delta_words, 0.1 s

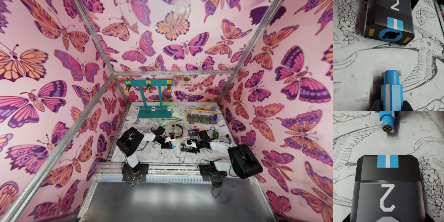R 174 856 271, -73 69 4, 5 0 100, 64. L 22 854 278, 74 61 -28, -5 -37 -93, 21. Camera 872, -2 78 63, 100 2 0

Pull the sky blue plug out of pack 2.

R right 1 up 2 near 1 ccw 1 close 14 L left 6 down 1 near 2 tipleft 1 close 16
